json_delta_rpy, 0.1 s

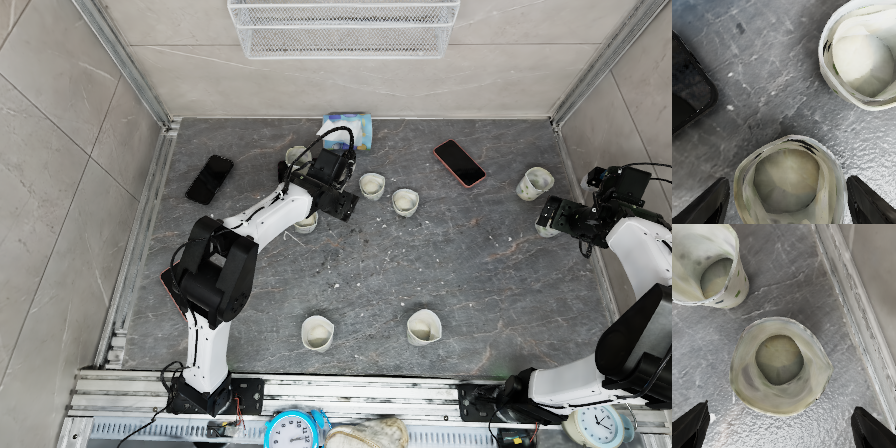R 381 -467 91, 43 -18 -89, -39 -92 0, 90. L 459 61 35, 40 -22 -89, -48 -88 0, 80. Camera 23 36 842, 42 3 -91, 2 -100 -2

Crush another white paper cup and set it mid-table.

{"right": {"position": {"x": 1.6, "y": -1.0, "z": -1.5}, "rotation": {"roll": 0.1, "pitch": 0.1, "yaw": -0.1}, "grip": 1.00}, "left": {"position": {"x": -0.2, "y": 0.2, "z": 2.1}, "rotation": {"roll": 0.0, "pitch": 0.1, "yaw": 0.1}, "grip": 0.88}}
